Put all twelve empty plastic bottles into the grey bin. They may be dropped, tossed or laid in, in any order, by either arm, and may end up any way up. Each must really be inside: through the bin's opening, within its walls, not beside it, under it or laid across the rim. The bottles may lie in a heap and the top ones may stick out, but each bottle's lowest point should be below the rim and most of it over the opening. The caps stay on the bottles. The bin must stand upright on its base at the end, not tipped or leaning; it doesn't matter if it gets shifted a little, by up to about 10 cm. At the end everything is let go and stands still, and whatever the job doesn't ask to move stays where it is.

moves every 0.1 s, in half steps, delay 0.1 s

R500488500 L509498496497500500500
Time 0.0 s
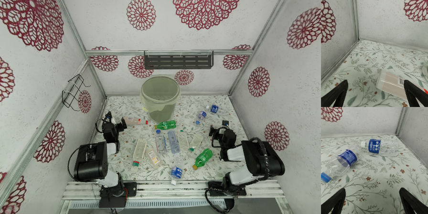C550 R604704376514533593599499485094 L424694385482529594597491521094

R500478500 L518494491494502499500
R500440500 L543484478483502498492
R501408504 L562472466478502497492
R492396496494488492500 L576470455469502496500
R482410483482478483500 L577478449461500494500
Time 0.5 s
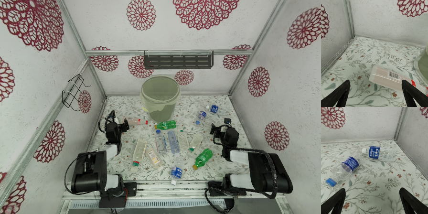C550 R604692376514529595599499485094 L433691381487535593598492517087

R465452456463460468487 L578492441451496492500
R453480441451446455487 L581502431444496492500
R441500425445430444493 L587504422440494493500
R432506413443420438500 L588502414436494495500
R423514401442408433500 L593500405432492496500
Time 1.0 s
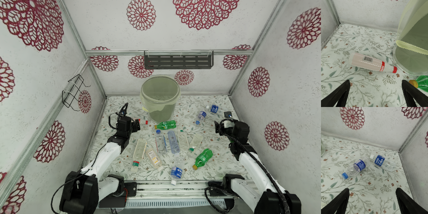C550 R597675370498539592596476512082 L456684373496557582599490511087

R417516390441400429500 L597500399428492497500
R414520379441394429500 L605508396420490500500
R414522372444390429500 L608512391414490502500
R417530367443388431500 L611524401404488505500
R428532364443390431500 L610536410394490505500
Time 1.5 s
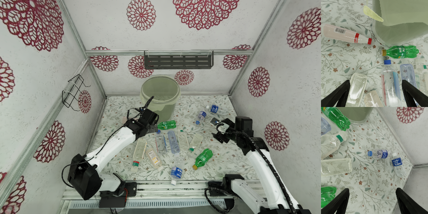C550 R581674354475569568555452569082 L485680359503586552599491510087

R438532364444392432500 L582576436398490507500
R450530367447394430500 L555606451405492507500
R464540372448396431500 L518598451433494508500
R472546376450398430500 L499572458461494504500
R486576395456410438500 L490526470483494500500
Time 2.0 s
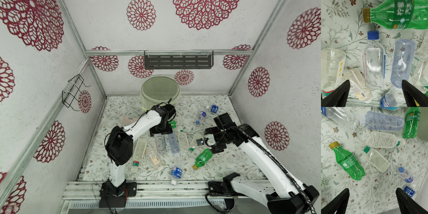C550 R564680332476594523475471593082 L502697353499600502599500515087

R494600412463422445500 L488506481493496500500
R512596443475454464500 L491494492
R518580467486476478500 L491492492
R513540490496492491500 L488492491
R508516497 L487490490
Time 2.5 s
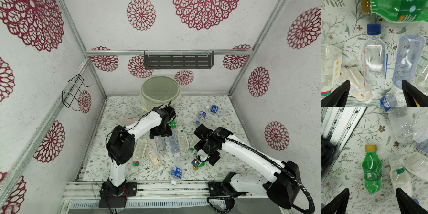C550 R561698319497600500437498578082 L502700352500600499599500515087

R506504495 L487490490
R508502491496498495500 L488492491
R510502487494498495500 L491494492
R512502486494498495500 L495496494
R512502486494498495500 L498500497
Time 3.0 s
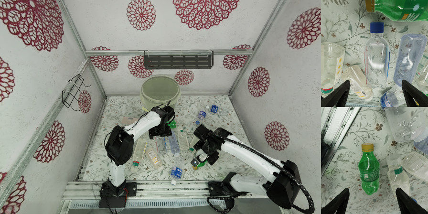C550 R561698320496600502437496578082 L501699350499600498599501516087

R512502486494498495500
R510502487494498495500
R507502492
R504502495
hold
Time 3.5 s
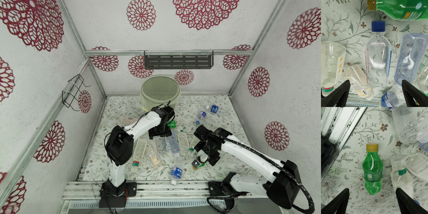C550 R562698319498600500436499577082 L501699350499600497599501516087

hold
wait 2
L504532502
L506564501
L505584504
L512586509
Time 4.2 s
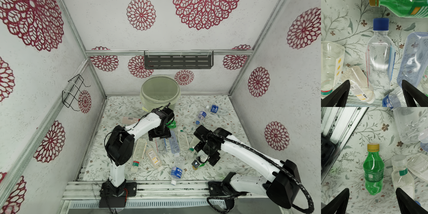C550 R562699318499600499436500577082 L499706348498600495599503517087

L516580515504500495500
L516578515
L514568512
L512556513
L510538510
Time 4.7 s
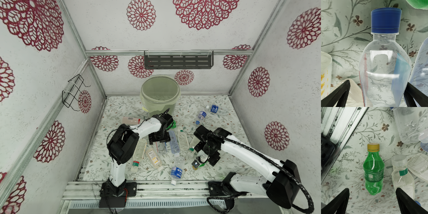C550 R562699318499600499436500577082 L500716349499600496599501517087

L509528508
L506522505
L504522502
L501522502
L500522500
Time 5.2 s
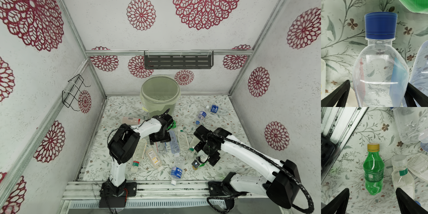C550 R562699318499600499436500577082 L501718350501600498599499517087

L500518500
L500510500
hold
hold
hold
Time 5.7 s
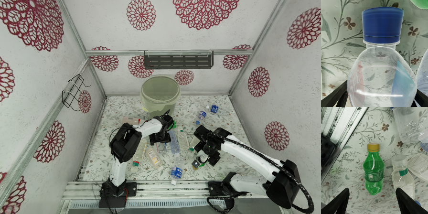C550 R562699318499600499436500577082 L501720350500600497599501517087

R502530503 L500500500500500500460
R506562505 L500500500500500500460
R504582505 L500500500500500500460
R497580512505500504500 L500500500501500502460
R487566520510500507500 L500480500500500500460
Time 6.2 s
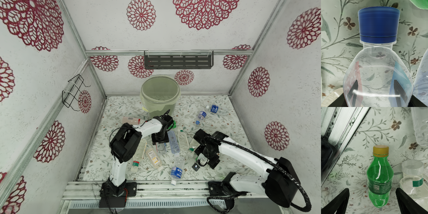C550 R565709316502600495436505577082 L501720350500600497599501517060

R485556524510500507500 L500460500500500500460
R485542524510500507500 L500408500
R486534521509500506500 L502358503
R488518517508500507500 L499316496512498499490
R491508514506500505500 L487294480519498498490
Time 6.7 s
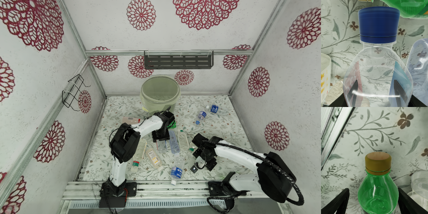C550 R564719317500600497436502577082 L503710352500600497599501517060

R491500512505500504500 L468290467537496500490
R494500509 L458294464551496501490
R496498505 L454300485566498501490
R498498504 L455300514574498499490
R498498504 L457308555576502498490
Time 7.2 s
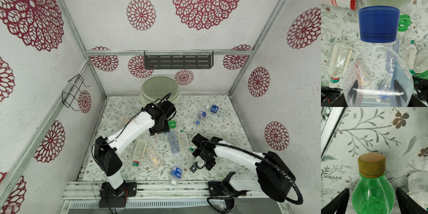C550 R563720318499600499436500577082 L500668349506596527598490516060

R498498504 L460316580576506498490
L467328605573514500490
L467332622573518500490
L474338642574522502490
L488348654574526505490
